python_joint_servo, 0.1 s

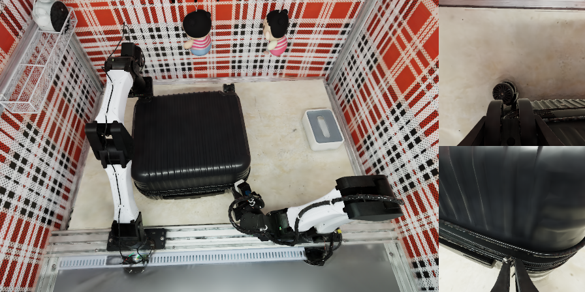R joints 93 75 14 28 61 29, 135 -43 106, 85 44 -28, 46 -89 0, 8. L joints -2 129 133 -71 -2 -3, 521 293 185, 39 3 -92, 3 -100 -2, 44. Camera -166 17 930, 50 -1 -86, -4 -100 -1
right.servo_j([1.622, 1.314, 0.237, 0.490, 1.057, 0.507])
right.gripper.move(0.008)
left.servo_j([-0.034, 2.250, 2.326, -1.242, -0.042, -0.055])
left.gripper.move(0.044)

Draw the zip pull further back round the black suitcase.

right.servo_j([1.537, 1.058, 0.113, 0.423, 0.829, 0.286])
right.gripper.move(0.000)
left.servo_j([-0.036, 2.253, 2.329, -1.232, -0.033, -0.037])
left.gripper.move(0.001)
